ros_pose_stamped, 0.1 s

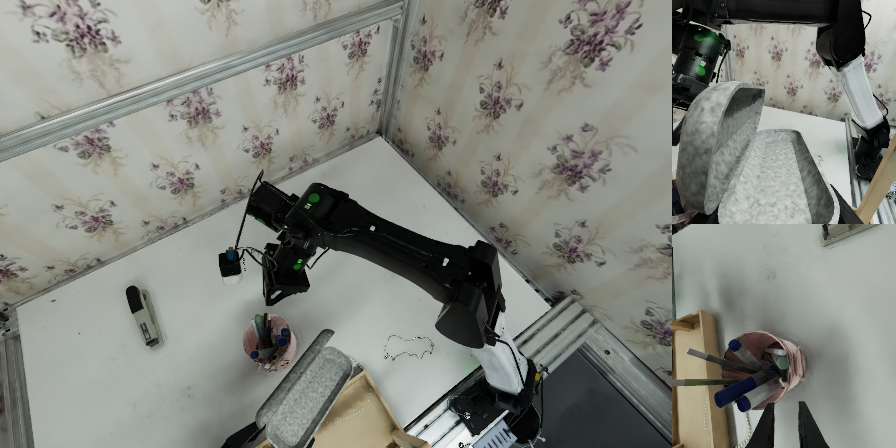R 380 5 176, -8 60 -79, 93 -23 -27, 18. L 170 69 223, 31 -95 1, -95 -31 4, 65. Camera 151 1 757, 44 -28 -86, -54 -84 0
right_pose: {position: {x: 0.3802, y: 0.0053, z: 0.1757}, orientation: {x: -0.769, y: -0.552, z: -0.150, w: 0.285}}
right_gripper: {position: 0.0177}
left_pose: {position: {x: 0.1701, y: 0.0688, z: 0.2228}, orientation: {x: 0.579, y: -0.402, z: 0.566, w: 0.428}}
left_gripper: {position: 0.0651}

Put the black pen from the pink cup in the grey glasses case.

right_pose: {position: {x: 0.3777, y: 0.0071, z: 0.1594}, orientation: {x: -0.774, y: -0.544, z: -0.128, w: 0.297}}
right_gripper: {position: 0.0184}
left_pose: {position: {x: 0.1701, y: 0.0687, z: 0.2228}, orientation: {x: 0.579, y: -0.402, z: 0.566, w: 0.428}}
left_gripper: {position: 0.0247}
